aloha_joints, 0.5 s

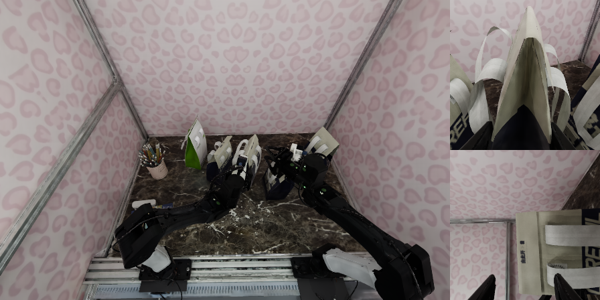R joints 23 64 46 13 -15 85, 345 -108 314, 78 62 -9, -5 -9 -99, 53. L joints -55 89 52 25 -33 -5, 337 -20 237, 91 -36 -19, -37 -93 -1, 53. Camera -110 57 893, 64 0 -77, -1 -100 -1
[-0.969, 1.546, 0.903, 0.432, -0.582, -0.095, 0.59, 0.394, 1.111, 0.804, 0.223, -0.263, 1.490, 0.59]

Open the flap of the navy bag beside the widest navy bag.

[-0.969, 1.540, 0.899, 0.429, -0.582, -0.093, 0.47, 0.401, 1.119, 0.805, 0.230, -0.254, 1.491, 0.60]
